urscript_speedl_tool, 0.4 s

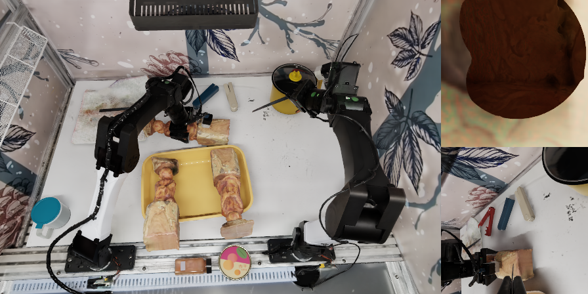R 215 619 541, -45 58 68, 68 72 -16, 1. L -118 850 560, 23 97 -2, -11 1 -99, 76. Camera 883, 1 86 50, 100 -1 0

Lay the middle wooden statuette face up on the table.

speedl(in_tool([0.000, 0.000, 0.000, 0.00, 0.00, 0.00]), a=5) # right
rq_move(255) # right
speedl(in_tool([-0.001, -0.001, 0.000, -0.01, -0.01, 0.00]), a=5) # left
rq_move(157) # left
